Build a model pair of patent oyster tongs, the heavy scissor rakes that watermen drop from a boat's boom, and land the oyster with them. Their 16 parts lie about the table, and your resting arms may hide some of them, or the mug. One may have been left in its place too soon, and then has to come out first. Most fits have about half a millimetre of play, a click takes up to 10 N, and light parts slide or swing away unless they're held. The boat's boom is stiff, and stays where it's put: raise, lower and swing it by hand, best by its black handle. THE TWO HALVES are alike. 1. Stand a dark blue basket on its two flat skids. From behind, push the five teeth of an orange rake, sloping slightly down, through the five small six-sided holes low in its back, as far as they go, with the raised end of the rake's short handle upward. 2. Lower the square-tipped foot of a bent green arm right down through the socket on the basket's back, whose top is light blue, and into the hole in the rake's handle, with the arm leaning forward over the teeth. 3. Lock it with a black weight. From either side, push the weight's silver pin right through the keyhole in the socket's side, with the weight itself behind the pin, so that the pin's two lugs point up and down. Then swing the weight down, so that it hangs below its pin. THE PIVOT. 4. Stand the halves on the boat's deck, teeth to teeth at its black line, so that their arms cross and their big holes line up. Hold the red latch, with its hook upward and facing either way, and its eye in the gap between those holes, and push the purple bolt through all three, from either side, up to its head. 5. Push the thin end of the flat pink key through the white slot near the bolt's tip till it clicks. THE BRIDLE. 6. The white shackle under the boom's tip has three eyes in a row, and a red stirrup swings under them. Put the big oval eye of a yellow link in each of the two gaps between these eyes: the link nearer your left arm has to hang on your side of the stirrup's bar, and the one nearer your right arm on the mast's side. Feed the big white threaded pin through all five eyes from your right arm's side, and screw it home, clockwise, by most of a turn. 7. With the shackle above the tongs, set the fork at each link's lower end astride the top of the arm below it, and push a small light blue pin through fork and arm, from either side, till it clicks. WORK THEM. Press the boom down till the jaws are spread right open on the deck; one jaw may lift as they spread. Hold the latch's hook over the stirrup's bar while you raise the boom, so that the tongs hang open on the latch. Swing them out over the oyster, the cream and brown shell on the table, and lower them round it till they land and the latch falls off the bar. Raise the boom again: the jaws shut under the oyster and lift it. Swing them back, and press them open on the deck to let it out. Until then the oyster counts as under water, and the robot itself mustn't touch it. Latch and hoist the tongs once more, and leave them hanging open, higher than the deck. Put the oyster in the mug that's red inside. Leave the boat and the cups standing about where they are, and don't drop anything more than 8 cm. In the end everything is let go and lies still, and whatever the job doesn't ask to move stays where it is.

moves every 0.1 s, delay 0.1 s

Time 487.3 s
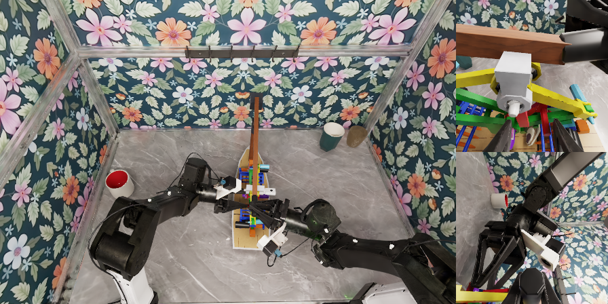C551 R516671340407497536503400500018 L516689356597526498495513401045

R503510499503500497490
R503510499502500497490
R503510499502500497490
R503510499502500497490 L500501502507500500500
R503510499502500497490 L500501504514500499500
R503510499502500497490 L500501506520500499500
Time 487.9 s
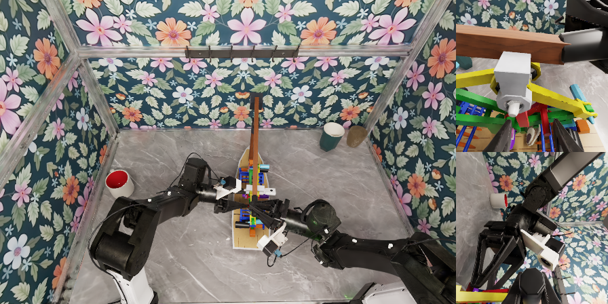C551 R516671340407496536504400500018 L516689356597526499495515401045

R503510499502500497490 L500501508523500499500
R503510499502500497490 L500499509522500499500
R503510499502500497490 L500498509520500499500
R502510499502500497490 L500496510510499500500
R502510499502500497490 L500494511501499500500
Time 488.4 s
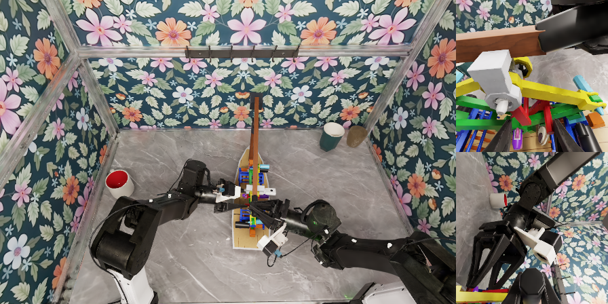C551 R516671340407496536504400500018 L516690356597524502493533406045

R502510499502500496490 L501491514493499501500
R502510499502500496490 L501488517486499502500
R502510499502500496490 L500487518484498502500
R502509499502500496490 L498489518484497502500
R502509499502500496490 L497493514483497502500
